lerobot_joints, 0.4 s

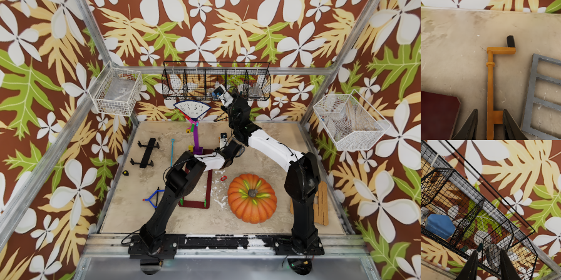R joints 35 118 106 17 35 -47, 556 -36 388, 100 0 5, -4 -72 69, 25. L joints -42 134 92 -7 -35 -34, 483 -4 40, 78 6 -63, 8 -100 1, 29. Camera -118 66 881, 63 0 -78, 0 -100 0
{"right_j1.pos": 35.2, "right_j2.pos": 117.9, "right_j3.pos": 105.6, "right_j4.pos": 17.5, "right_j5.pos": 35.1, "right_j6.pos": -47.1, "right_grip.pos": 27, "left_j1.pos": -42.2, "left_j2.pos": 133.8, "left_j3.pos": 91.8, "left_j4.pos": -6.6, "left_j5.pos": -34.9, "left_j6.pos": -34.2, "left_grip.pos": 31}

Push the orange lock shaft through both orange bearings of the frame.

{"right_j1.pos": 35.2, "right_j2.pos": 117.9, "right_j3.pos": 105.6, "right_j4.pos": 17.5, "right_j5.pos": 35.1, "right_j6.pos": -47.1, "right_grip.pos": 28, "left_j1.pos": -41.9, "left_j2.pos": 134.7, "left_j3.pos": 93.0, "left_j4.pos": -6.8, "left_j5.pos": -35.1, "left_j6.pos": -33.6, "left_grip.pos": 31}
